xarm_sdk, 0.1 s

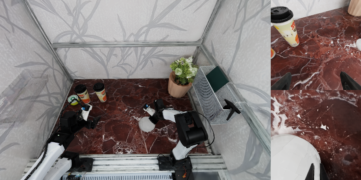R 307 -190 15, 29 31 -91, 74 -67 1, 10. L 261 207 171, 76 -43 -48, -50 -87 0, 86. Camera -124 -66 894, 63 0 -77, -2 -100 -1
right.set_servo_cartesian([307.1, -189.7, 15.1, 179.4, -24.9, 48.1])
right.set_gripper_position(86)
left.set_servo_cartesian([261.0, 206.7, 171.2, 179.9, -61.1, -29.6])
left.set_gripper_position(775)

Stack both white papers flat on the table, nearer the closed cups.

right.set_servo_cartesian([307.0, -189.6, 18.1, 179.2, -25.0, 48.1])
right.set_gripper_position(0)
left.set_servo_cartesian([261.1, 206.8, 171.4, 180.1, -61.1, -29.6])
left.set_gripper_position(780)
